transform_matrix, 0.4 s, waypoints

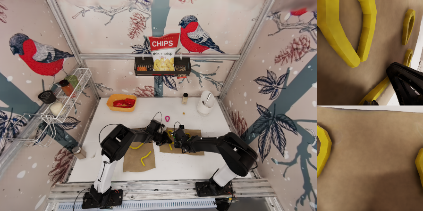R 294 -166 17, 54 -5 -84, -9 -100 0, 0. L 294 -99 20, -7 -82 -57, -6 -56 82, 0. Camera -112 35 858, 67 -7 -74, -8 -100 2
right matrix: 0.834 -0.089 0.544 0.294 -0.074 -0.996 -0.050 -0.166 0.547 0.002 -0.837 0.017; gripper: 0.000
left matrix: 0.996 -0.058 -0.070 0.294 -0.091 -0.565 -0.820 -0.099 0.008 0.823 -0.568 0.020; gripper: 0.000

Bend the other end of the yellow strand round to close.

right matrix: 0.835 -0.090 0.543 0.289 -0.077 -0.996 -0.047 -0.166 0.545 -0.002 -0.838 0.019
left matrix: 0.996 -0.054 -0.067 0.293 -0.086 -0.579 -0.811 -0.098 0.005 0.813 -0.582 0.017
